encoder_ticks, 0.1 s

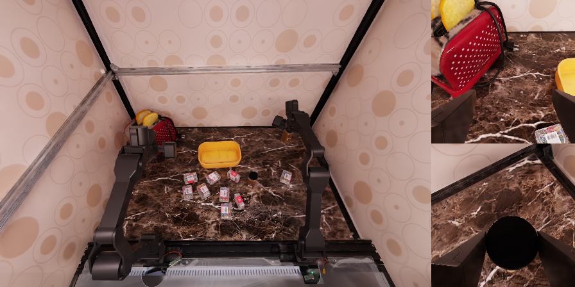R joints -1 134 129 -51 19 25, 581 -365 156, 53 -32 -78, -52 -85 0, 39. L joints -1 70 74 -43 -1 0, 354 301 290, 78 1 -62, 0 -100 -2, 63. Camera -124 55 876, 64 0 -77, -1 -100 -1
2042,3571,3521,1466,2262,2332,39,2035,2839,2888,1559,2035,2051,63

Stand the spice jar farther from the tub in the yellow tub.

2084,3565,3521,1468,2241,2303,27,2035,2839,2888,1559,2035,2051,63
